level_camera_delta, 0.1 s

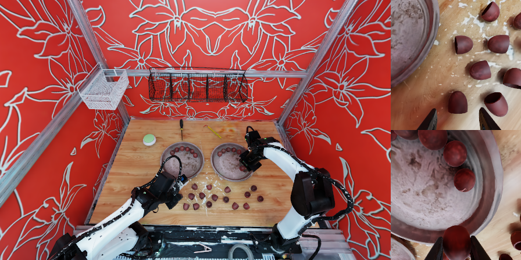R 266 773 418, -17 98 8, 59 17 -79, 28. L -81 791 281, 41 83 37, 64 2 -77, 47. Camera 861, 0 75 66, 100 -1 0

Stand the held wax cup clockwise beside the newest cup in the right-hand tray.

R511514504502509488496 L497507501500497502499
